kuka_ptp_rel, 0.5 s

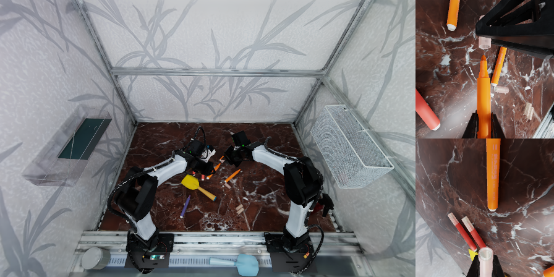R joints 28 111 78 -27 -20 71, 389 -37 78, 26 52 -82, -53 -63 -57, 14. L joints -31 99 65 -27 26 -13, 308 30 91, 13 -60 -79, -45 -75 49, 14. Camera -112 59 884, 63 0 -78, 0 -100 1

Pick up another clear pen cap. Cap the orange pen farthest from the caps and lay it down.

R: PTP_REL {A1 0.72, A2 -0.50, A3 -0.68, A4 0.39, A5 0.37, A6 0.67}
R: GRIP(0.0)
L: GRIP(0.0)
